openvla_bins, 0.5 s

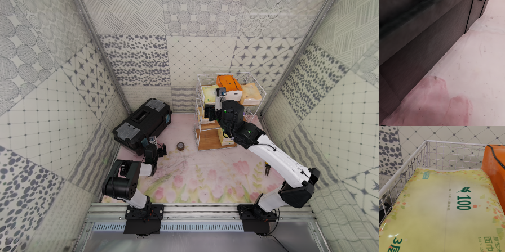R 117 -109 666, -21 -64 74, 98 -18 12, 80. L -224 139 955, -7 -38 92, 100 -9 4, 93. Camera 892, 1 -63 -77

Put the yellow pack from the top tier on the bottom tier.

134 168 94 129 131 129 109 128 128 128 128 128 128 255
